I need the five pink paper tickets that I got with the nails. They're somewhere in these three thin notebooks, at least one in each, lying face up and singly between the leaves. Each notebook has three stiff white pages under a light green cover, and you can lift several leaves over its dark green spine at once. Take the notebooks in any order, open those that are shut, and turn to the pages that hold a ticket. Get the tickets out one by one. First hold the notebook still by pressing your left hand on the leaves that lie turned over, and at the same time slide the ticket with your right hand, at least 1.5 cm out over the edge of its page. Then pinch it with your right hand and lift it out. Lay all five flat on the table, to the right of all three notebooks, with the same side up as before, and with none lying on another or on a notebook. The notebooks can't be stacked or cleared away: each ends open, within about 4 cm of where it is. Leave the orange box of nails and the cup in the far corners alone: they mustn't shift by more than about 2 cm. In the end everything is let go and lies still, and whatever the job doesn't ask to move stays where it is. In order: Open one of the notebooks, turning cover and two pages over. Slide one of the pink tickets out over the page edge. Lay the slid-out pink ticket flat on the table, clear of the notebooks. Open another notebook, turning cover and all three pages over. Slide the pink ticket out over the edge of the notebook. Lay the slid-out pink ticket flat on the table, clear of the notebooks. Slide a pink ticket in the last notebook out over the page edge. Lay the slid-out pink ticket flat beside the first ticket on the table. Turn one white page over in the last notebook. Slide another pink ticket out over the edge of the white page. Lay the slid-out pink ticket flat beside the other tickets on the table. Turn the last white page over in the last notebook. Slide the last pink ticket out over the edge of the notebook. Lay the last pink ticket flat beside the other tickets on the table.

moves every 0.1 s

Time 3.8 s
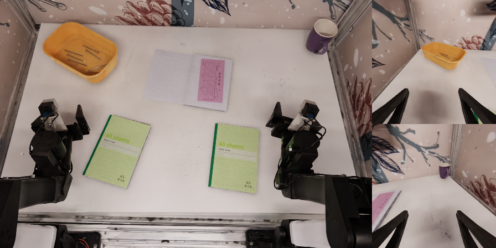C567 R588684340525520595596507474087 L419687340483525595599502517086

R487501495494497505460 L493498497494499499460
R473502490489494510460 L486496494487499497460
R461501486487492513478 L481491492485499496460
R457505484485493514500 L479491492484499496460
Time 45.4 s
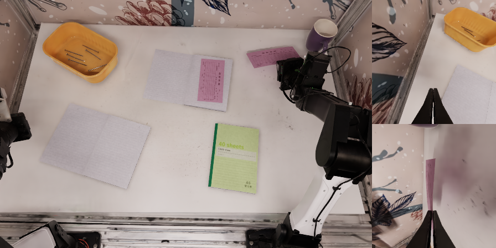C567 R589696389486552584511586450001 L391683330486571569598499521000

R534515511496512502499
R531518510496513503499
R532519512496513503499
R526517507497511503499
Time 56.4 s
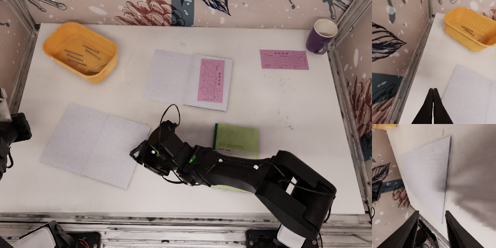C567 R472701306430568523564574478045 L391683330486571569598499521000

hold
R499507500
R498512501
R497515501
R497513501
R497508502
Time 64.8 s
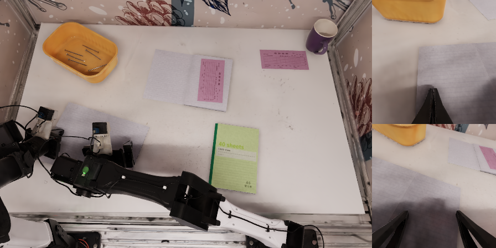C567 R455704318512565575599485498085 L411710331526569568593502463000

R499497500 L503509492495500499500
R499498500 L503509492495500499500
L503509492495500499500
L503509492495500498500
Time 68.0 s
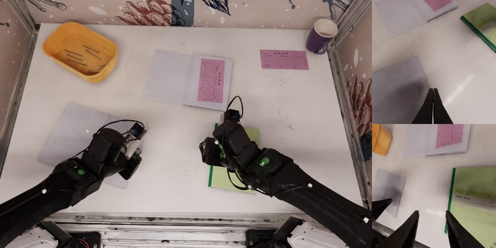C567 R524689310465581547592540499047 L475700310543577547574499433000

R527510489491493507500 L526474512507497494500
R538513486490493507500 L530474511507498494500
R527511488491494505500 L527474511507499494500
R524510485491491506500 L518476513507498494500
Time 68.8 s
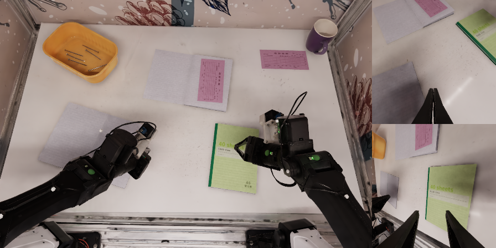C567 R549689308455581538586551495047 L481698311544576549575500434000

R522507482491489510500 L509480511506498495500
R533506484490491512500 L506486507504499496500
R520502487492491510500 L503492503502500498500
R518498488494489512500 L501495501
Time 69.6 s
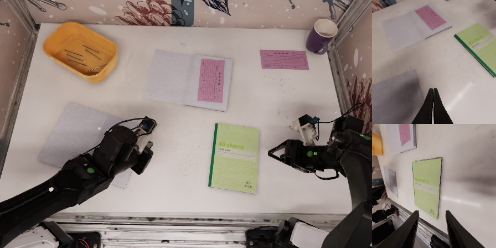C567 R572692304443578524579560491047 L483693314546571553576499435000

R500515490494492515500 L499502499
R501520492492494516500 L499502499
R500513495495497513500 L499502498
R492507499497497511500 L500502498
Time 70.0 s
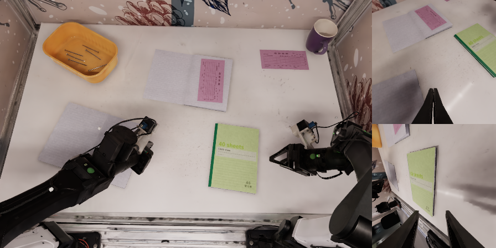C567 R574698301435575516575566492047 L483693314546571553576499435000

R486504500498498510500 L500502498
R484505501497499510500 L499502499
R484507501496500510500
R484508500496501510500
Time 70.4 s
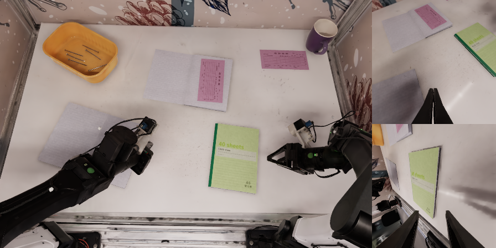C567 R572699303433573515573568494047 L483693313546572552576499435000

R484508498495502510500
R483509497494502510500
R484509497493502510500
R486508496493502509500
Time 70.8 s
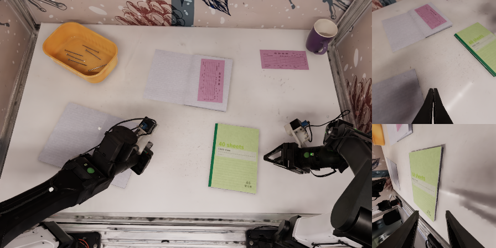C567 R570700303432572514572569494047 L483693313546572552576499435000

R488506496494502509500
R489504495494502508500
R490504494494502508500
R490503494494502508500
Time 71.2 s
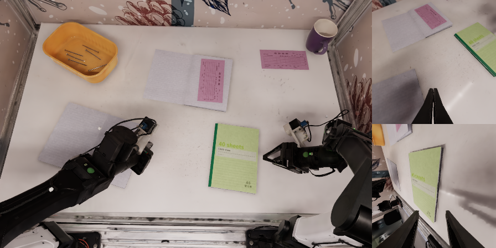C567 R570701304431571514571570494047 L483693313546572552576499435000

R490503494494502508500
R491503494495501507500
R494501496497501505500
R496499498498500503500
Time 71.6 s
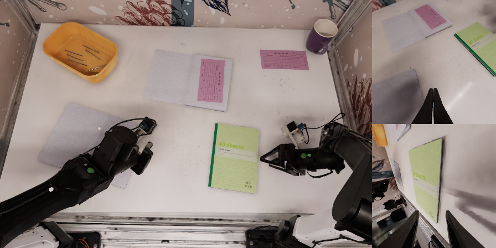C567 R568702303427568512567574490047 L483693313546572552576500434000

R498499498
R499499498
hold
hold
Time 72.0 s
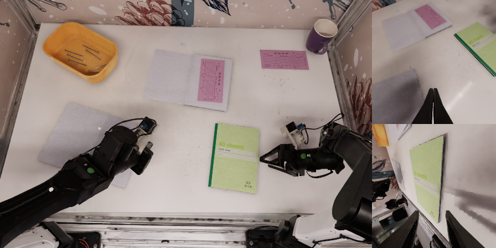C567 R567702302427567512566574489047 L483693313546572552575500434000

hold
hold
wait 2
R498505502
R495510502
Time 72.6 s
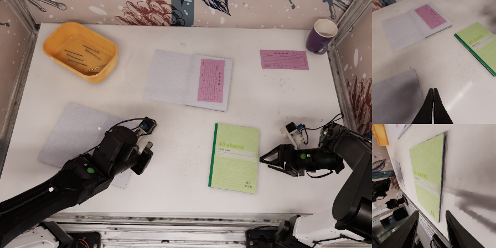C567 R567702302426567511566574489047 L483693313546572552575500434000

R493513502
R493513502
R495511503
R495508505
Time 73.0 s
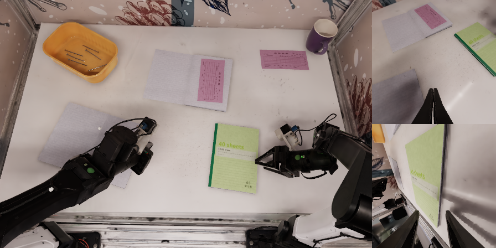C567 R564705301426567509566574489047 L483693313546572552575500434000

R494507505
R493506505
R494505504
R496504504
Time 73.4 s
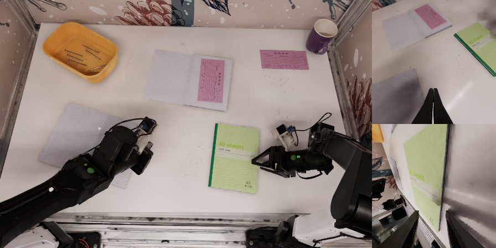C567 R562706302426567509566574489047 L483693313546572552575500434000

R498503504
R500501504
R500501503
R500501503
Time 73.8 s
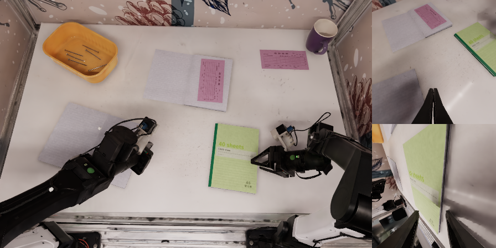C567 R562707302427567510566574489047 L483693313546572552575500434000

R500501503
R500500502
hold
hold
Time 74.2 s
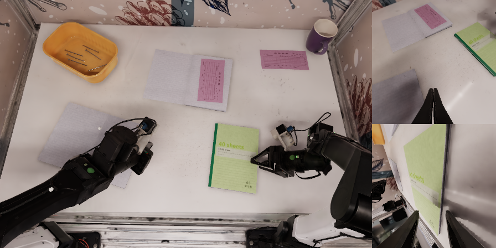C567 R562707303426567511566575489046 L483693313546572552575500434000

hold
hold
R499500501
R497500501501501499500
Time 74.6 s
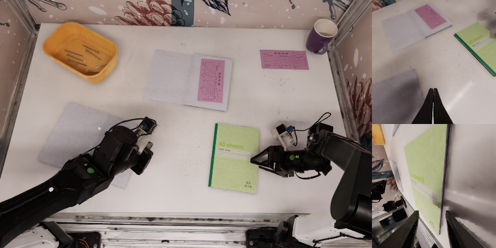C567 R561707303426567511566575489046 L483693313546572552575500434000

R495499501
R494499501
R494498502
R495497503
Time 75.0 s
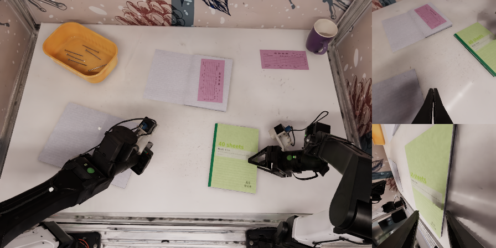C567 R560707303427567512566574489046 L483693313546572552575500434000

R494494502
R494492502
R491487502
R489482502
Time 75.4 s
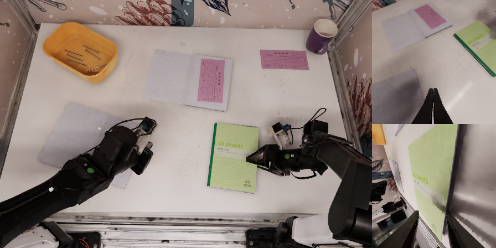C567 R558705303428568512567573490046 L483693313546572552575500434000

R485472503
R483464503
R479459505500502498500
R476457507502504494500
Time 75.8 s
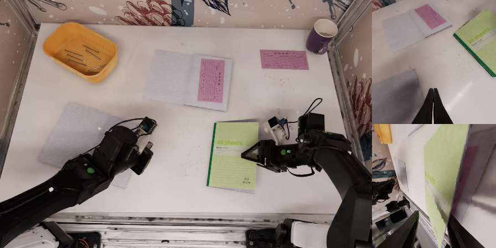C567 R551695304428568513568573493046 L483693313546572552575500434000

R476462505503505491500
R476468507503507489500
R476472510503509487500
R477476514504510486500
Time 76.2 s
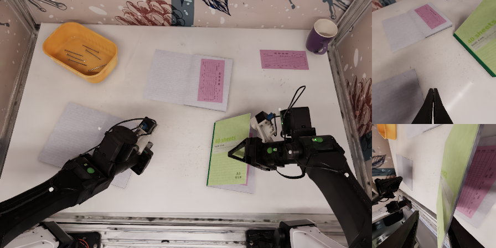C567 R540685301434574514574567496046 L483693313546572552575500434000

R475478519507511486500
R472480523509513486500
R472482524510513486500
R469484527512513487500
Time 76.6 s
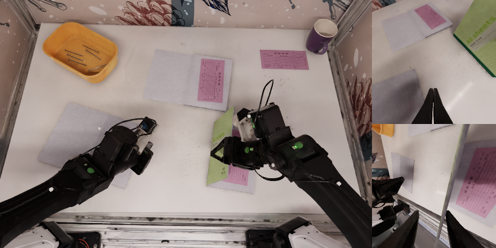C567 R528680301445581518582557498046 L483693313546572552575500434000

R468487530513513487500
R467491530513513487500
R465495531514513487500
R464497532515513488500
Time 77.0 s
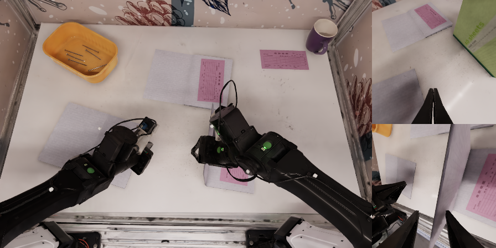C567 R516681303457587525589545499046 L483693313546572552575500434000

R463499531515512489500
R490490527516512488500
R516479523517512488500
R537471519518511487500
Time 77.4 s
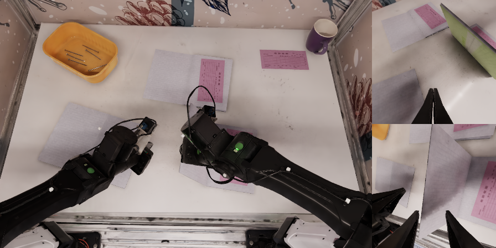C567 R512682305470589534594533497046 L483693313546572552575500434000

R547468514517510486500
R551470511516509484500
R552475509515507483500
R548497510514507481500
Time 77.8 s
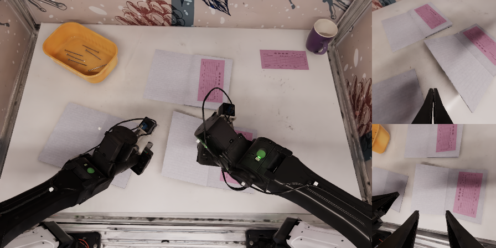C567 R524674306481586546597524495046 L483693313546572552575500434000

R543517510514507480500
R538531510513507479500
R529533514514506480500
R520528518517505484500
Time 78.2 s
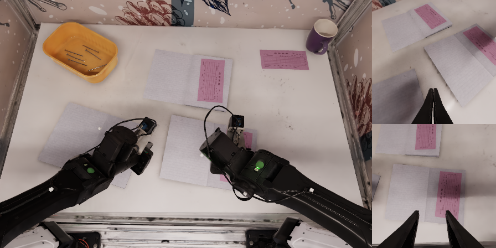C567 R535686304500586551600505492046 L483693313546572552575500434000

R515529519518505485500
R510517518516505489500
R509516519516505489500 L509502501500501500500
R509518520518505489500 L517504502500503500500
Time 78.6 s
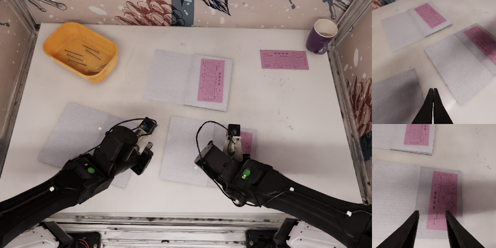C567 R539697305511581558599493491046 L483695313546573551575500434000

R513528518518506486500 L524504504501504499500
R510519515515505489500 L535501508502504498500
R504501517514505495500 L545496513504504496500
R498488518513504500500 L549495515505504495500
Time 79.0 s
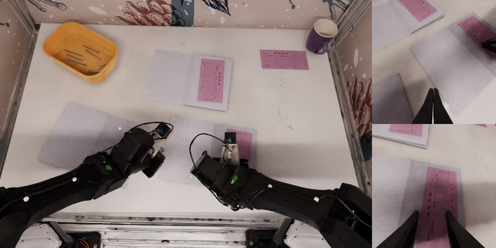C567 R542706306520576562598483489046 L492701312547576545570499428000

R499487514511504500500 L537502515505503495500
R501489511509503499500 L525507514505501495500
R502490510508503499500 L517509512505501496500
R502492509506503499500 L515506510505501496500
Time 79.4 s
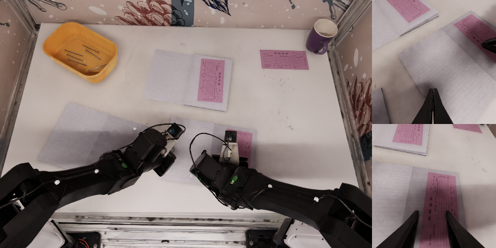C567 R542704308521573566598484486046 L499707314549575545568499427000

R502494506504502499500 L512504507504501496500
R501496504503501499500 L509504505504501496500
R500498503 L506505504503501497500
R499499502 L504506503
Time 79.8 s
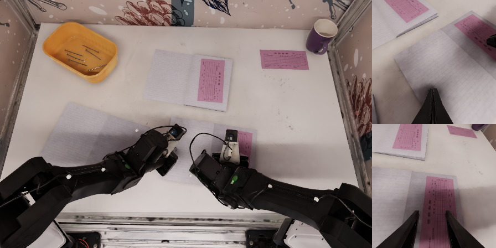C567 R542703309522570568597484484046 L500709315551573546568499426000

L504505503
L504505503
L503507502
L501508501
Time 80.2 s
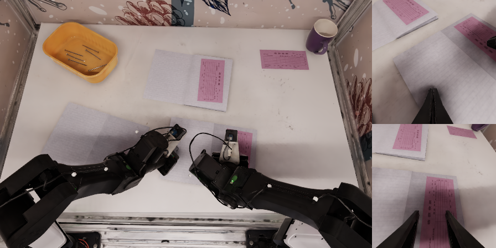C567 R542703309523570568597484484046 L501710316553571547568499426000

L500508500
L499508499
L498508498
L498508498
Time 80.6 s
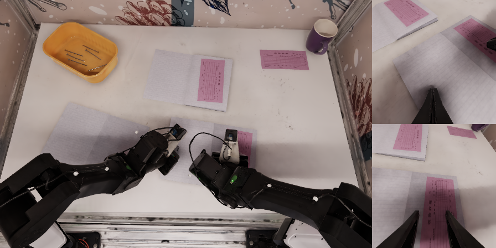C567 R542703309522570568597484484046 L502710316553570548567499426000

L498508498
L498508498498500503500
L497508497498500503500
L497508497498500503500
L497508497498500503500
L497507497498500502500
L497508497498500503500
L497508497498500503500
L497508497498500503500
R499505503499501500500 L497508497498500503500
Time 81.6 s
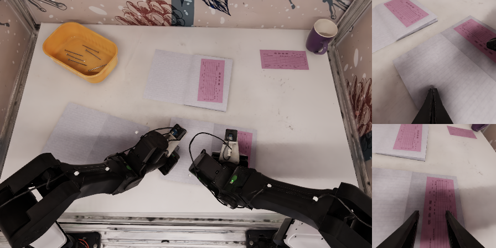C567 R542703309523570568597484484046 L502710316554569548567499426000

R498510507499502500500 L497508497498500502500
R496513511499503500500 L498508497498500502500
R495513514500503501500 L497508497498500503500
R496513511501502502500 L497508497498500503500
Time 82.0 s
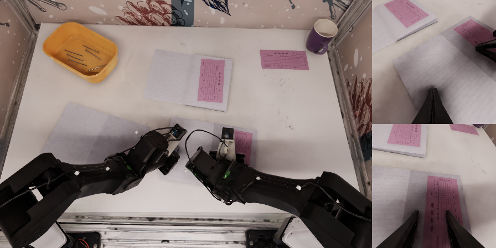C567 R541707312526571566597481482046 L502710317554569548567499426000

R497513507502501503500 L497508496498500503500
R501510502 L497508496497500503500
R507508499 L497508496497500503500
R515507496 L497508496497500503500
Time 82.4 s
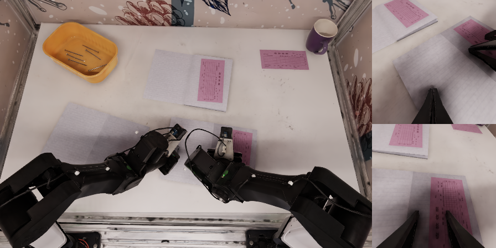C567 R540709314523570568597485482046 L502710317554569548567499426000

R520506495 L497508496498500503500
R525506494 L497508496498500503500
R528506493498501497500 L497508496497500503500
R528506491497500496500 L497508496497500503500
